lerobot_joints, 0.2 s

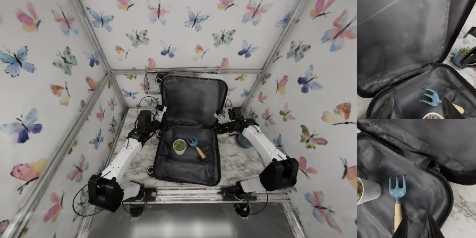R joints 10 85 75 -50 -22 -5, 344 -180 212, 40 46 -79, 41 -86 -29, 24. L joints -16 73 62 -12 30 -4, 352 117 304, 63 -69 -35, -65 -72 25, 62. Camera -116 65 897, 63 0 -78, -1 -100 0
{"right_j1.pos": 9.8, "right_j2.pos": 84.8, "right_j3.pos": 75.5, "right_j4.pos": -50.4, "right_j5.pos": -22.3, "right_j6.pos": -4.9, "right_grip.pos": 26, "left_j1.pos": -16.2, "left_j2.pos": 73.2, "left_j3.pos": 62.3, "left_j4.pos": -12.4, "left_j5.pos": 29.7, "left_j6.pos": -4.2, "left_grip.pos": 66}

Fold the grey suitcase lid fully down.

{"right_j1.pos": 3.2, "right_j2.pos": 87.2, "right_j3.pos": 80.1, "right_j4.pos": -51.6, "right_j5.pos": -34.3, "right_j6.pos": -9.5, "right_grip.pos": 18, "left_j1.pos": -8.6, "left_j2.pos": 82.2, "left_j3.pos": 73.2, "left_j4.pos": -20.1, "left_j5.pos": 43.5, "left_j6.pos": -2.1, "left_grip.pos": 46}
